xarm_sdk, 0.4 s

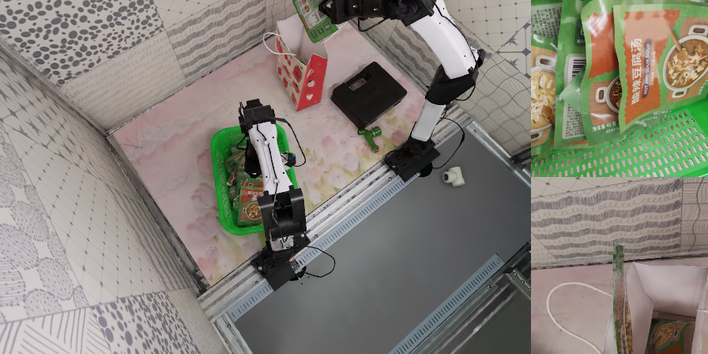R 432 -140 426, 81 16 -56, 3 -97 -24, 4. L 244 235 165, -10 23 -97, -78 59 22, 31. Camera -15 389 1033, 24 -19 -95, -59 -81 1
right.set_servo_cartesian([432.2, -139.9, 426.2, -157.1, -52.8, -16.8])
right.set_gripper_position(37)
left.set_servo_cartesian([244.5, 234.9, 164.7, 167.2, 7.1, -128.7])
left.set_gripper_position(298)

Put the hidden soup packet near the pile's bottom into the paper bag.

right.set_servo_cartesian([461.7, -171.9, 404.7, -155.3, -49.9, -32.4])
right.set_gripper_position(0)
left.set_servo_cartesian([255.1, 248.2, 164.0, 165.6, 13.8, -128.6])
left.set_gripper_position(305)
